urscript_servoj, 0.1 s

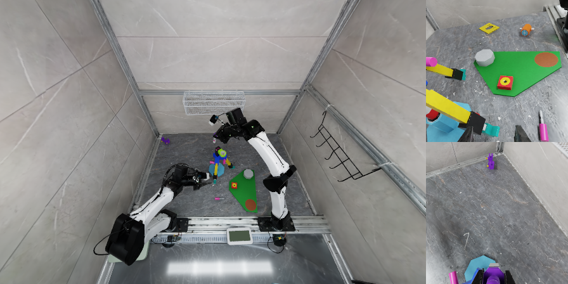R joints 37 119 144 -68 -15 -20, 391 42 364, 41 63 -66, 87 -48 9, 19. L joints -21 59 27 -5 51 45, 205 85 177, 20 -91 -37, -97 -12 -23, 35. Camera -122 65 910, 65 -1 -76, -1 -100 0
servoj([0.6480, 2.0819, 2.5181, -1.1838, -0.2584, -0.3550]) # right
rq_move(204) # right
servoj([-0.3716, 1.0299, 0.4717, -0.0801, 0.8818, 0.7794]) # left
rq_move(161) # left

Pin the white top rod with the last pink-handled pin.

servoj([0.6846, 2.0033, 2.4509, -1.1877, -0.1314, -0.1931]) # right
rq_move(255) # right
servoj([-0.4944, 0.9982, 0.4514, -0.2807, 0.7432, 0.7789]) # left
rq_move(163) # left
